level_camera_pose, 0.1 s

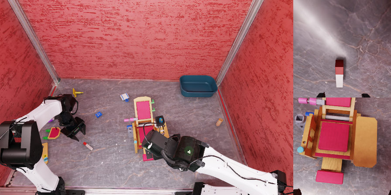R 71 644 290, -13 78 61, 97 -4 25, 87. L -321 804 389, 23 96 -16, 56 0 83, 36. Camera 872, 2 78 63, 100 -2 0
R518661323487578561597496525087 L420701347523596484556500583036

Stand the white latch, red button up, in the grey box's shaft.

R518661322487578561597496525089 L419702346522597486557500582036
